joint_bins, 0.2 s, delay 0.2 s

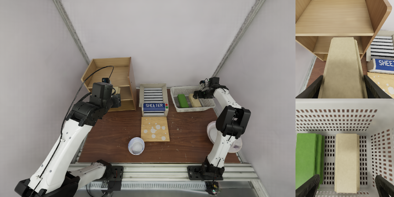R joints -13 123 109 -45 -8 -13, 535 -404 130, 52 2 -86, 4 -100 0, 90. L joints -22 72 90 -58 -23 -14, 330 251 357, 80 12 -59, 10 -99 -6, 70. Camera -42 39 795, 64 1 -77, 0 -100 -1

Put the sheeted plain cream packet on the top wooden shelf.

128 128 128 128 128 128 254 132 129 130 127 131 131 181
